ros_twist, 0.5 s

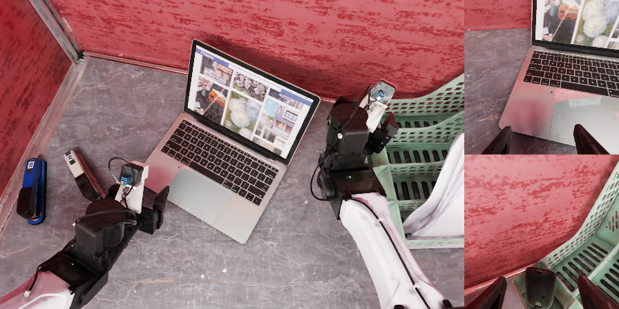R 658 -196 157, 88 -37 -29, -38 -92 1, 80. L 407 219 81, 86 -8 -51, -9 -100 0, 66. Camera 242 -4 761, 38 10 -92, 23 -97 -1

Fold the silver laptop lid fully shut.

right_twist: {linear: {x: -0.053, y: 0.038, z: 0.024}, angular: {x: 0.05, y: -0.01, z: 0.73}}
right_gripper: {position: 0.080}
left_twist: {linear: {x: 0.000, y: 0.000, z: 0.000}, angular: {x: 0.00, y: 0.00, z: 0.00}}
left_gripper: {position: 0.066}
